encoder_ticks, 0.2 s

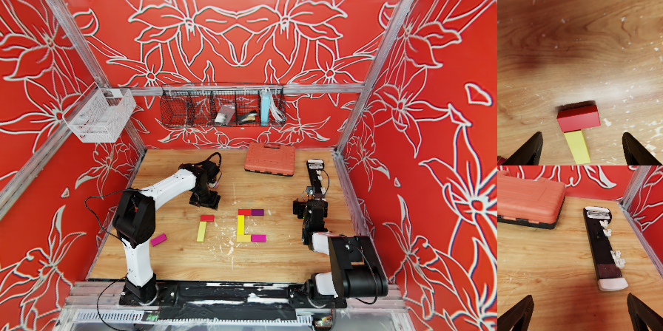R joints 3 81 17 37 12 -3, 353 -324 86, 88 -16 -44, -11 -98 15, 93. L joints -28 114 88 -63 0 -15, 332 126 74, 1 -1 -100, -22 -98 1, 75. Camera -121 -82 899, 64 3 -77, 1 -100 -2
2080,2973,2237,2469,2184,2008,93,1725,3346,3051,1331,2046,1882,75

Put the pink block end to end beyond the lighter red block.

2080,2973,2237,2469,2184,2008,93,1759,3438,3191,1270,2036,2233,76
